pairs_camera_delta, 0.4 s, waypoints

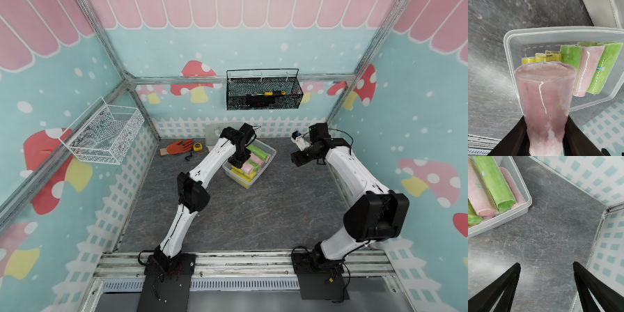R 329 4 775, -3 16 99, 89 -44 10, 79. L 38 40 787, 16 46 87, 62 -73 28, 39. Camera 797, 0 -62 -78

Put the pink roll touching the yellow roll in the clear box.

R: position x=+6 y=+6 z=-4 rotation rx=-0.9 ry=+1.2 rz=+0.3 grip=+1 | L: position x=+0 y=-5 z=+9 rotation rx=+0.6 ry=-0.3 rz=-1.2 grip=-15
